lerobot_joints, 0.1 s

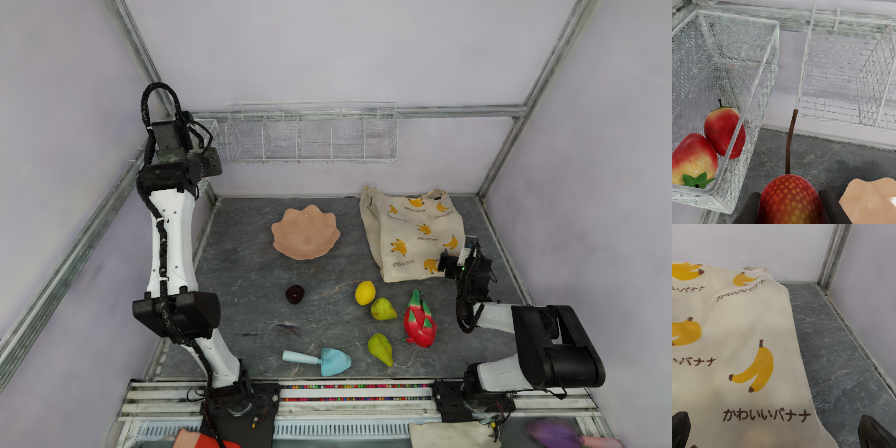R joints 0 83 20 45 15 -1, 376 -350 118, 91 -27 -31, -25 -96 11, 96. L joints 10 103 127 -53 0 -1, 487 389 419, 86 15 -48, 18 -98 2, 31. Camera -121 49 882, 64 0 -77, -1 -100 -1
{"right_j1.pos": -0.3, "right_j2.pos": 83.2, "right_j3.pos": 19.8, "right_j4.pos": 44.8, "right_j5.pos": 15.3, "right_j6.pos": -1.2, "right_grip.pos": 99, "left_j1.pos": 9.6, "left_j2.pos": 102.9, "left_j3.pos": 127.5, "left_j4.pos": -52.8, "left_j5.pos": -0.3, "left_j6.pos": -1.2, "left_grip.pos": 32}

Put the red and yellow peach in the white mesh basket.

{"right_j1.pos": -0.3, "right_j2.pos": 83.2, "right_j3.pos": 19.8, "right_j4.pos": 44.8, "right_j5.pos": 15.3, "right_j6.pos": -1.2, "right_grip.pos": 99, "left_j1.pos": 13.0, "left_j2.pos": 108.4, "left_j3.pos": 134.0, "left_j4.pos": -46.9, "left_j5.pos": 0.1, "left_j6.pos": 0.0, "left_grip.pos": 29}
